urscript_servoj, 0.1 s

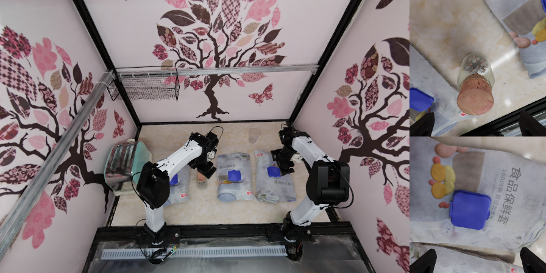R joints -3 97 73 -67 0 79, 297 -321 111, -2 0 -100, -99 -12 2, 91. L joints -38 106 93 -79 1 0, 262 94 146, -3 3 -100, -62 -78 -1, 91. Camera -139 61 914, 64 1 -77, -2 -100 -3
servoj([-0.0594, 1.6986, 1.2803, -1.1729, -0.0024, 1.3874]) # right
rq_move(4) # right
servoj([-0.6625, 1.8586, 1.6161, -1.3710, 0.0099, -0.0002]) # left
rq_move(2) # left

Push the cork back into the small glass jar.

rq_move(0) # right
servoj([-0.6618, 1.8429, 1.6278, -1.3911, 0.0117, 0.0004]) # left
rq_move(0) # left
